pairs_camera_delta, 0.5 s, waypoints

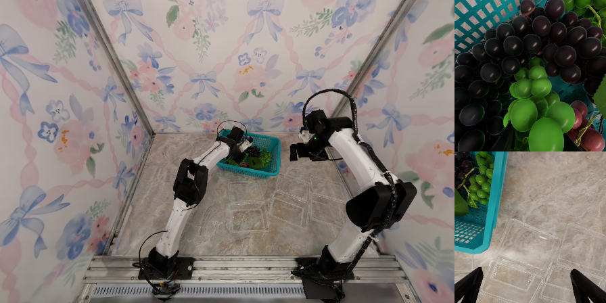R 337 32 733, 1 45 89, 100 1 -1, 93. L 73 31 931, 34 26 90, 64 64 -43, 33. Camera 797, 0 -63 -78

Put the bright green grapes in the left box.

R: position x=+0 y=+0 z=+0 | L: position x=-3 y=+0 z=-2 rotation rx=-0.5 ry=-0.4 rz=+0.3 grip=-33
